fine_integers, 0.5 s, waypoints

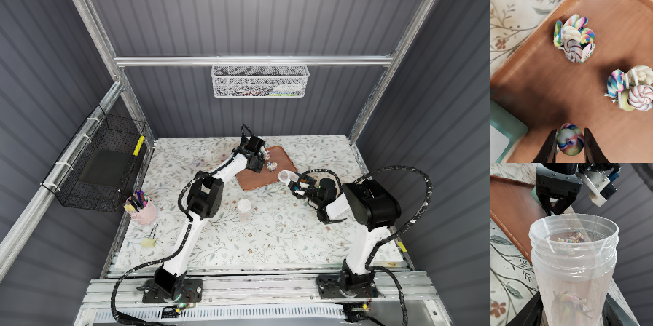R 420 -172 80, 81 55 -21, 51 -47 72, 54. L 531 -14 41, 46 -27 -85, -50 -87 0, 24. Camera -123 55 876, 63 -1 -78, -2 -100 0
42025,-17186,7995,17656,15366,18714,5400,53142,-1390,4115,27907,-7489,8018,2429

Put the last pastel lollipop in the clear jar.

42040,-17202,8005,17653,15356,18714,3994,37911,-8540,18736,22873,-13230,8653,1940
